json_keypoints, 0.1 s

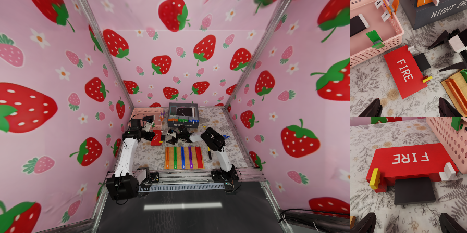R 320 140 30, 8 91 -41, 99 -12 -7, 82. L 283 273 198, 52 -31 -80, -48 -87 2, 72. Camera -119 87 893, 63 -2 -77, -3 -100 0
{"right": {"points": [309.7, 30.8, 78.8, 269.3, 146.0, 33.1, 369.9, 133.6, 26.1]}, "left": {"points": [221.1, 309.9, 293.9, 260.7, 233.0, 198.8, 305.3, 313.5, 196.8]}}

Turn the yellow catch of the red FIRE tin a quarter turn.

{"right": {"points": [318.7, 32.5, 74.2, 277.5, 148.6, 30.9, 379.8, 138.2, 27.9]}, "left": {"points": [226.2, 312.7, 297.9, 269.4, 234.7, 205.3, 315.5, 314.5, 205.6]}}
